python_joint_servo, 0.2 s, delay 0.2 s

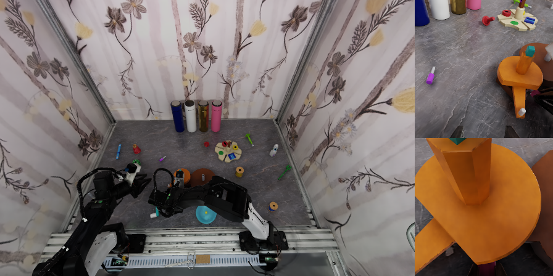R joints 73 122 78 -33 45 74, 236 62 24, 71 -7 -70, -11 -99 -1, 12. L joints 10 46 15 -3 48 21, 248 216 123, 65 -65 -39, -68 -73 8, 34. Camera -141 -59 877, 64 -1 -77, -2 -100 0
right.servo_j([1.265, 2.131, 1.363, -0.581, 0.777, 1.284])
right.gripper.move(0.012)
left.servo_j([0.176, 0.807, 0.262, -0.054, 0.836, 0.362])
left.gripper.move(0.034)

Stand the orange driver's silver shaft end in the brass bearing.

right.servo_j([1.249, 2.139, 1.370, -0.561, 0.780, 1.264])
right.gripper.move(0.000)
